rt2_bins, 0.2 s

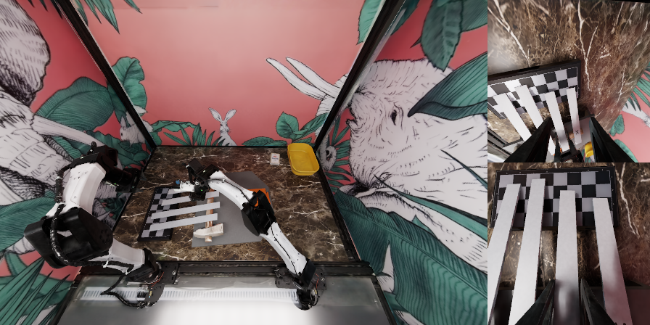R 306 190 89, -7 52 -85, 100 9 -3, 30. L 312 409 177, 27 -13 -95, 96 0 27, 49. Camera -43 -67 796, 64 1 -77, 3 -100 1

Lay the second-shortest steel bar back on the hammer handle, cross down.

0 128 129 125 128 128 128 255 128 128 128 128 128 128 114
